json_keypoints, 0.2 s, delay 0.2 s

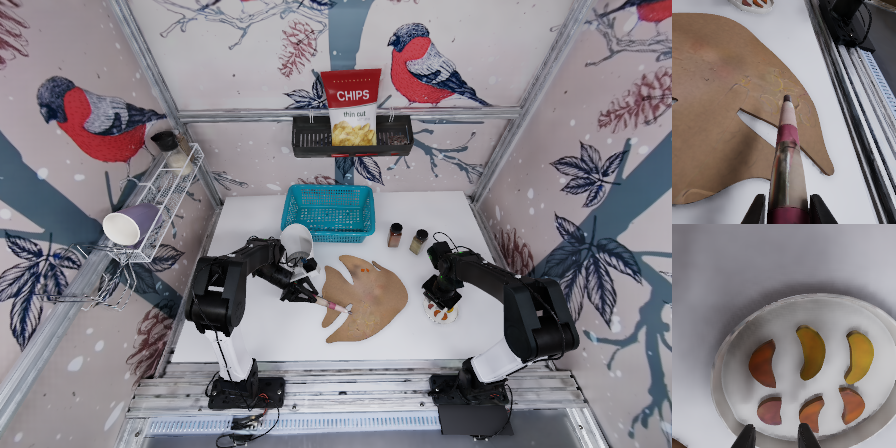R 243 -265 34, -3 0 -100, -77 -64 2, 23. L 242 128 103, -29 -81 -52, -94 12 33, 24. Camera -118 60 891, 63 -1 -77, -1 -100 0
{"right": {"points": [246.0, -264.4, 153.5, 259.4, -251.1, 33.1, 226.6, -278.6, 34.0]}, "left": {"points": [276.9, 225.0, 165.0, 222.0, 130.8, 110.1, 263.0, 125.5, 95.7]}}

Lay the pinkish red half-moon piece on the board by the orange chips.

{"right": {"points": [246.8, -261.6, 152.1, 261.6, -248.1, 31.9, 229.1, -275.4, 32.4]}, "left": {"points": [276.9, 225.1, 164.7, 233.1, 129.6, 106.0, 251.8, 127.1, 99.4]}}
